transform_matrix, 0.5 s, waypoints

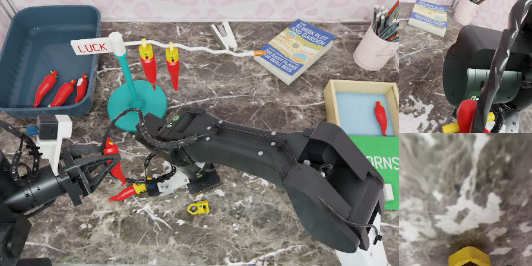R 241 -7 25, 10 -20 -97, 93 37 2, 45. L 222 167 187, 53 -84 -15, -71 -53 46, 26. Camera -2 3 716, 46 1 -89, 1 -100 0
right matrix: -0.354 0.930 0.098 0.241 0.908 0.367 -0.205 -0.007 -0.226 0.017 -0.974 0.025; gripper: 0.045
left matrix: 0.464 -0.710 0.529 0.222 0.139 -0.532 -0.835 0.167 0.875 0.461 -0.148 0.187; gripper: 0.026

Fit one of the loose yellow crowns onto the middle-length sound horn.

right matrix: -0.348 0.933 0.088 0.241 0.910 0.359 -0.210 -0.011 -0.228 0.007 -0.974 0.011; gripper: 0.046
left matrix: 0.465 -0.710 0.529 0.222 0.140 -0.531 -0.835 0.167 0.874 0.462 -0.148 0.187; gripper: 0.000
